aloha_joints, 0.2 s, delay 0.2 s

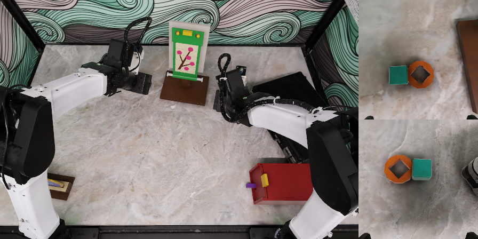R joints 23 107 62 -12 23 28, 427 -197 60, 61 -18 -77, -22 -97 5, 78. L joints -19 120 85 -19 -1 -2, 498 129 75, 56 -19 -81, -29 -96 2, 79. Camera 11 -5 708, 47 -1 -88, 0 -100 1
[-0.338, 2.087, 1.482, -0.335, -0.020, -0.041, 0.83, 0.406, 1.871, 1.083, -0.215, 0.409, 0.491, 0.83]

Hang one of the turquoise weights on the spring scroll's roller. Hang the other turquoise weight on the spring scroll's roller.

[-0.339, 2.115, 1.496, -0.344, -0.044, -0.053, 0.84, 0.409, 1.939, 1.123, -0.099, 0.440, 0.519, 0.84]
